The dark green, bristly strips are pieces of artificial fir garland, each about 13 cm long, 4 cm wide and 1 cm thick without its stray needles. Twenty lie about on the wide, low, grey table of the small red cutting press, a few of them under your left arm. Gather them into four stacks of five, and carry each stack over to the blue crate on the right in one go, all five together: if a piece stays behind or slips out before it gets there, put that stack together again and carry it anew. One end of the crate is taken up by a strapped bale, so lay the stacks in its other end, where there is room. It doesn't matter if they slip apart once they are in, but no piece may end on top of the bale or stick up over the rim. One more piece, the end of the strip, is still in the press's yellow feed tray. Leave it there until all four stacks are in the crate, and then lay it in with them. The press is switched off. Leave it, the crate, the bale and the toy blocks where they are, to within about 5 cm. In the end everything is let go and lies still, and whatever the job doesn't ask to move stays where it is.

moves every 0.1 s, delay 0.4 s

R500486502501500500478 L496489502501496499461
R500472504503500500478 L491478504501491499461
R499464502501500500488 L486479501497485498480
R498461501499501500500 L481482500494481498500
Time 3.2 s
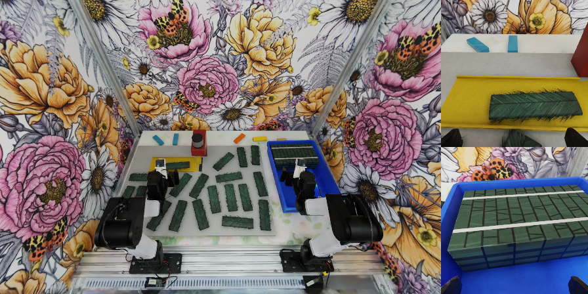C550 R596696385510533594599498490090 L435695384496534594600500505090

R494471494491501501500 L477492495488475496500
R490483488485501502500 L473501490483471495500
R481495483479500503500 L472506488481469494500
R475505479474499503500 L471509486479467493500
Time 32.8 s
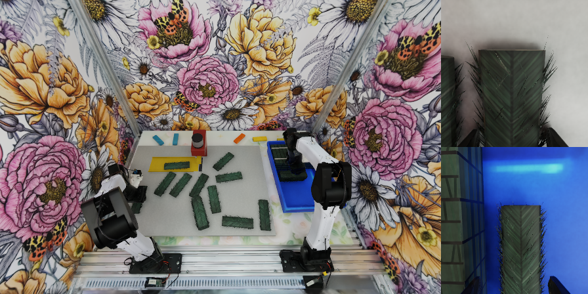C550 R600694386533594508504507400055 L404712350501599517600499499058

R457486470495478499500 L501503499
R445486468497473499500 L501503499
R437488468498469499500 L501503499
R430493469500466500500 L501503499
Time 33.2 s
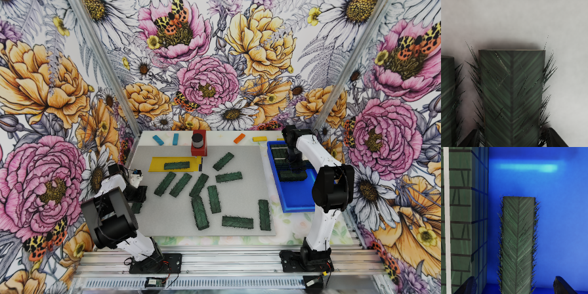C550 R595689383533594509511506401064 L404712350501599517600499499058

R427496470501465501500 L501503499
R426499470501465501500 L501503499
R424501471501465501500 L501503499
R420502472501465502500 L501503499
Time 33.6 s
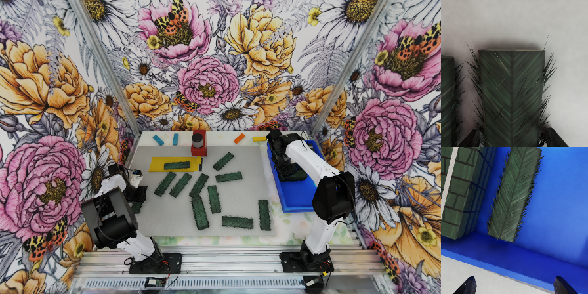C550 R576685374530594517539504408065 L404712350501599517600499499058

R417502473500464502500 L501503499
R417507472499464501500 L501503499
R416512471497463499500 L501503499
R417515468497463498500 L501503499
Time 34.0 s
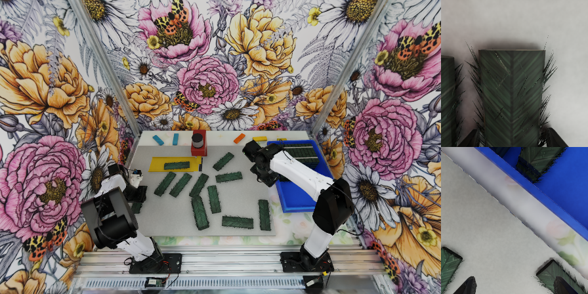C550 R551684363521594528570505429065 L404712350501599517600499499058

R418513466497462499500 L501503499
R419508466498462500500 L501503499
R420505466498462500500 L501503499
R424507467498464499500 L501503499
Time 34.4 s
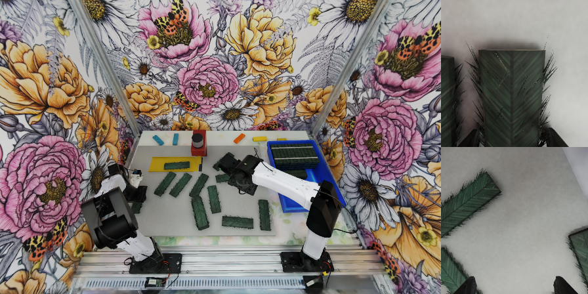C550 R526685353510593534592505461065 L404712350501599517600499499058

R430511467497465498500 L501503499
R444513470497471496500 L501503499
R455513473496475495500 L501503499
R472516481497483495500 L501503499
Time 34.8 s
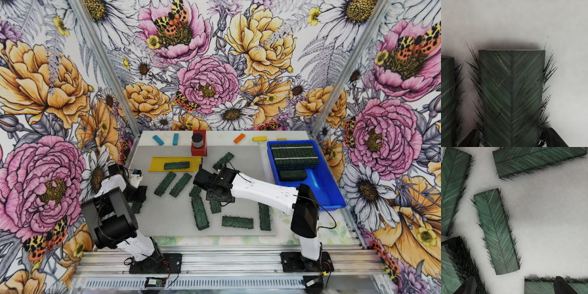C550 R500686342497593536600504498065 L404712350501599517600499499058

R483519489498490495500 L501503499
R493518493498494496500 L501503499
R494514496498496497500 L501503499
R495509496498497498500 L501503499
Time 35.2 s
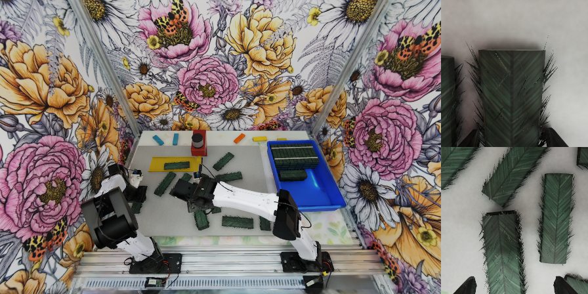C550 R482687335489593534597503525065 L404712350501599517600499499058

R495508496498497499500 L501503499
R495508496498497499500 L501503499
R495509495498497499500 L501503499
R496508496 L501503499
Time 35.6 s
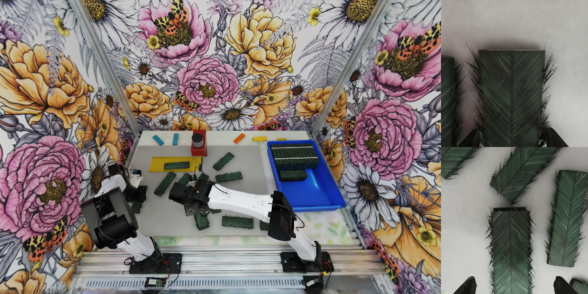C550 R480690334490594533596500529065 L404712350501599517600499499058

R496505496 L501503499
R497502497 L501503499
R497499498 L501503499
R498499499 L501503499
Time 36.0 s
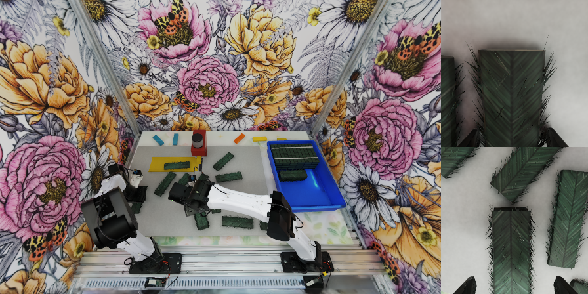C550 R480691333491594533595499530065 L404712350501599517600499499058

L501503499
L501503499
L501503499
R494505501501500503500 L501501499500500500469
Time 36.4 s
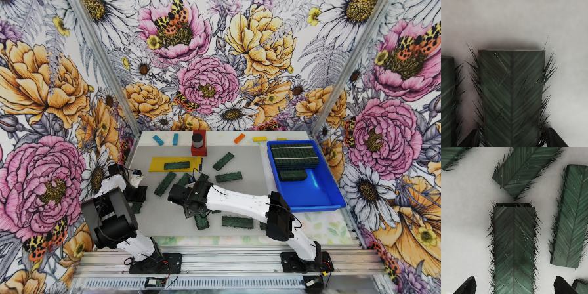C550 R479692332491595531595499532065 L404712350501599517600499499058

R488511500502499505500 L501499499500500500469
R490524500502499504500 L502499499499500500484
R495534499 L502498498499500500490
R500532500 L502481500501501501490
R500526501501500501500 L501464502502502501490
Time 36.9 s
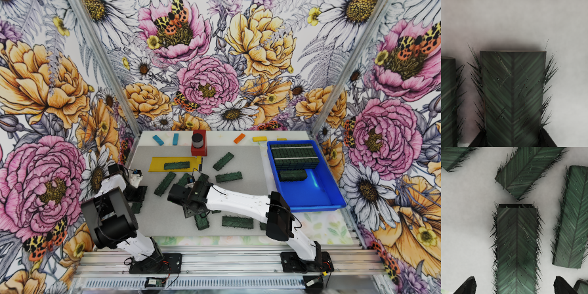C550 R478693332489594532595500532065 L404712351501598517600499499041

R499520501 L492453503503506501490
R499518501 L483446506504510501490
R502518501 L466467503503512501490
R503517500500501499500 L455489500500513500490
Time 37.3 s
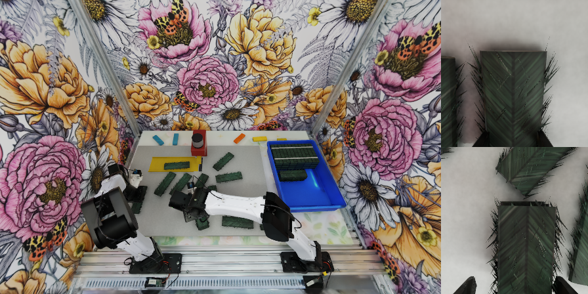C550 R478703332489594532594500533065 L404711350502599516600499499038

R505515501500501498500 L459507498498510499490
R507515501499501497500 L467510500499508499490
R508513501499501496500 L483509504501506501490
R508511501499501496500 L490510508504503503490
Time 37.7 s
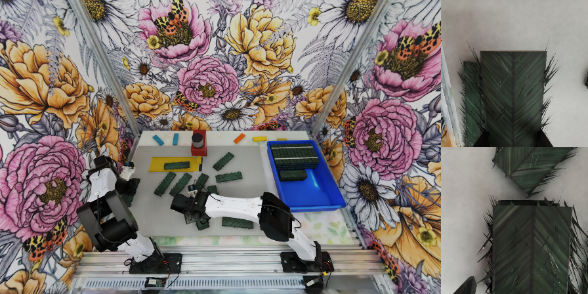C550 R477708332487594532594501533065 L396698353500598522600501492038

R508508501499501497500 L497513505503502502490
R507506501 L503516500500501499490
R507505501 L504512498499501498531
R507506501 L502506500500500499531
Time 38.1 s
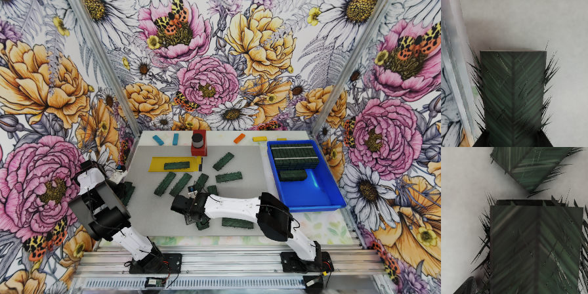C550 R477710332488594532594501533065 L386703352503598519599499487038

R507506501 L500507501501500500520
R506505500 L499511503502500501500
R506505499 L501515498499500500500
R505505499 L504516494497500499500
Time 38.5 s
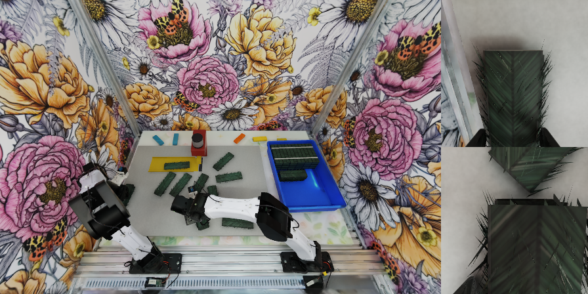C550 R477710332488594532594501533065 L386707352503598519599499486057

R505505499 L503511495
R505505499 L502506496
R505505499 L500504498
R505505499 L500504498
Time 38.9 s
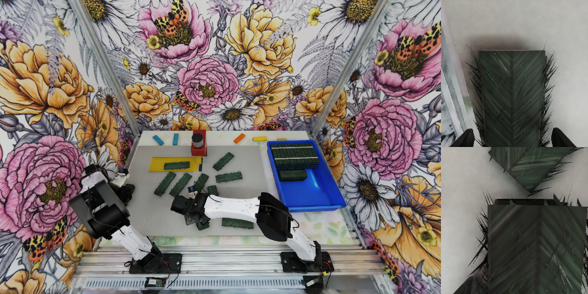C550 R477710332488594532594501533065 L387711351504598519599499486067

R505505499 L500504498
R505505499 L500504498
R505505499 L500504498
R505505499 L500504498
R505503499500500498462 L500501498499500500460
R505501499500500498462 L500499498499500500460
R504500499499500498479 L501499497498500500478
R505500499499500498489 L501499497498500500489
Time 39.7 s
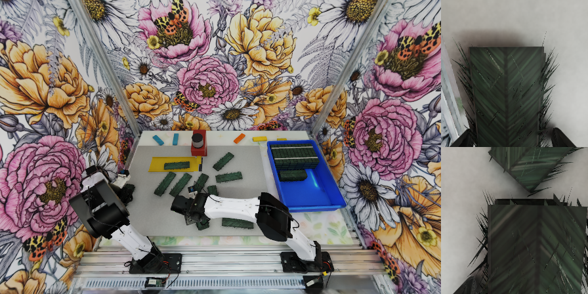C550 R477710332488594532594501533065 L387712351504598518599498486067

R502481501500500500489 L500480499500499501489
R500462502500500501489 L498461502501499503489
R505441505501500504490 L504447507502499504490
R506423510503500508490 L510437510503500505490
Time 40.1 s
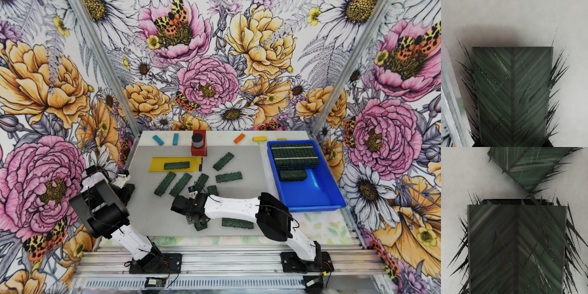C550 R477710332488594532595501533038 L387712351504598518599498486038

R518436513503501510490 L527452513502501504490
R526448515503501511490 L541471515500503502490
R546466514502501508490 L555486522499505501490
R559480513501501504490 L562492528500506501490
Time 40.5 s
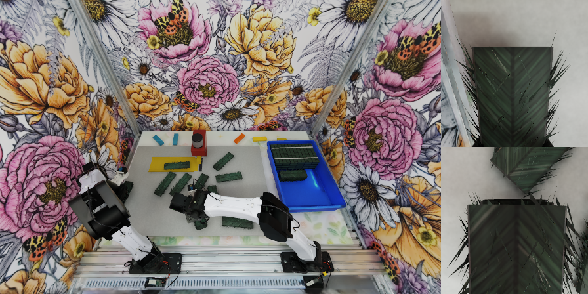C550 R478705332489594531594500533038 L387704352503598519599499486038

R566482515502501504490 L564496535501507502490
R566477517503501505490 L563499541503507502490
R565473518504500506490 L554505539503506502490
R564474518505500506490 L547511537502505501490
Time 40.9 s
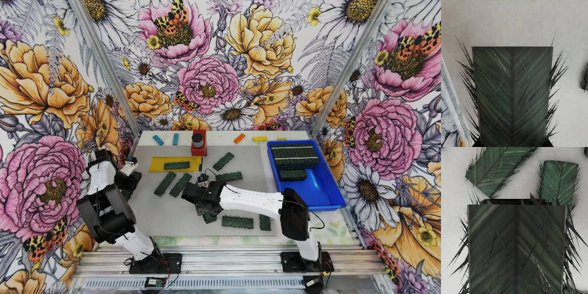C550 R491695335488594531595502531038 L401696360503598520597501477038

R567477517504499505490 L532509530502503502490
R569480515503499503490 L521503525504501502490
R569481513502498502490 L508505516504499502490
R570483510501497501490 L501511509503498502490
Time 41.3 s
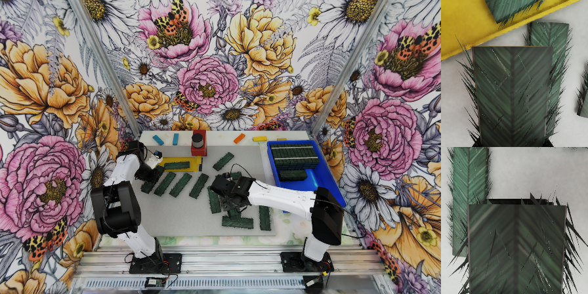C550 R517694339492595530596500526038 L424699370507598518592501462038

R568484509502496501490 L499516501500498502490
R565485510502496501490 L499520494497498502490
R560485511503495501490 L499514495497498502527
R557486512504495502490 L498507498499498502527
